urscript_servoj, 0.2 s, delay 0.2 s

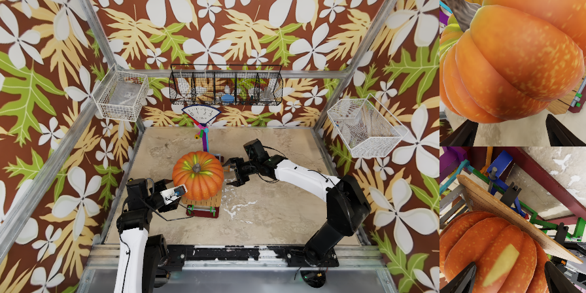R joints 38 97 68 -20 -33 110, 294 36 169, 10 77 -63, -84 -28 -47, 75. L joints 12 34 30 -40 34 72, 217 253 173, 68 -43 -59, -73 -40 -55, 75. Camera -118 66 881, 63 0 -78, 0 -100 0
servoj([0.6551, 1.6932, 1.1949, -0.3417, -0.5797, 1.9274]) # right
rq_move(50) # right
servoj([0.2094, 0.5928, 0.5250, -0.7008, 0.5953, 1.2530]) # left
rq_move(50) # left

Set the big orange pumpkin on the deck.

servoj([0.6387, 1.6466, 1.1625, -0.3521, -0.6042, 1.9112]) # right
rq_move(48) # right
servoj([0.1063, 0.5703, 0.5147, -0.7116, 0.5810, 1.1753]) # left
rq_move(49) # left
